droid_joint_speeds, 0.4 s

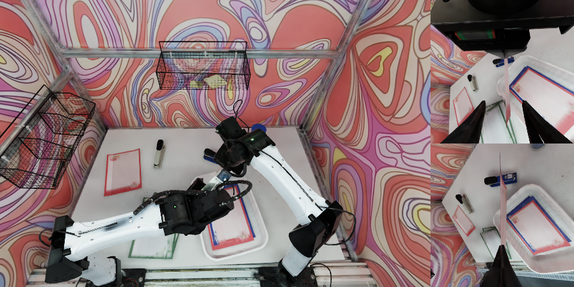R joints 35 98 107 -74 -1 67, 320 -79 255, 34 26 -90, -46 -79 -40, 1. L joints -74 91 86 -49 -47 -14, 230 -25 257, 81 -16 -57, -45 -78 -44, 59. Camera -99 -41 883, 64 -1 -77, -1 -100 0

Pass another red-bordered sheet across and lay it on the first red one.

[0.00, 0.00, 0.00, 0.00, 0.00, 0.00, 1.00, 0.01, -0.02, 0.00, 0.00, 0.01, 0.03, 0.58]
